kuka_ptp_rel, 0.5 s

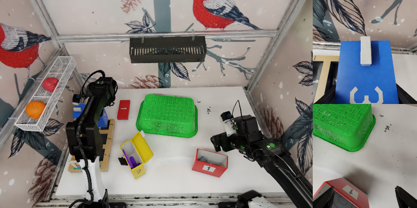R joints 19 54 55 -50 0 0, 256 -225 209, 61 19 -77, 30 -95 0, 90. L joints -2 119 112 -77 -46 -93, 423 411 191, 9 73 -68, 99 1 14, 75. Camera -109 48 894, 63 2 -78, 0 -100 -3

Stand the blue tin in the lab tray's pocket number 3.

R: GRIP(90.4)
L: PTP_REL {A1 0.01, A2 -0.14, A3 -2.46, A4 2.29, A5 0.00, A6 0.02}
L: GRIP(33.8)
